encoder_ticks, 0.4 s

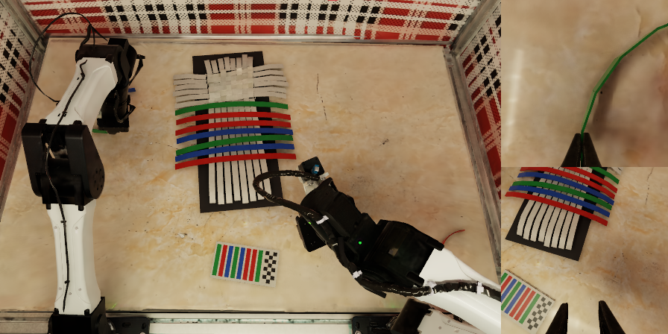R joints 52 63 49 -41 19 23, 218 -110 164, 58 24 -78, 39 -92 1, 31. L joints -3 143 126 -79 -18 -104, 462 337 28, -9 32 -94, 98 18 -3, 1. Camera -2 8 859, 40 -1 -92, -1 -100 1
2640,2763,2607,1580,2263,2305,31,2012,3680,3480,1155,1838,867,1

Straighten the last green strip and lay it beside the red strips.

2640,2763,2607,1580,2263,2305,31,2002,3412,3218,1277,1817,1007,0
